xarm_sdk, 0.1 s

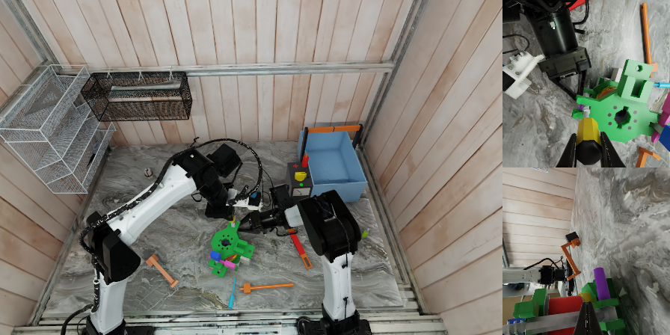R 311 -34 62, -12 96 -25, 20 -23 -95, 0. L 291 -22 189, -3 -27 -96, -99 13 -1, 21. Camera -115 -96 903, 63 1 -78, -2 -100 -3
right.set_servo_cartesian([310.8, -33.7, 62.0, -104.8, -9.5, 9.8])
right.set_gripper_position(0)
left.set_servo_cartesian([291.0, -21.8, 188.6, -179.7, -15.5, -97.4])
left.set_gripper_position(190)

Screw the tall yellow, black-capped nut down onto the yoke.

right.set_servo_cartesian([309.9, -32.8, 60.2, -105.3, -9.5, 9.8])
left.set_servo_cartesian([293.1, -22.9, 186.0, -180.0, -15.4, -97.6])
left.set_gripper_position(0)
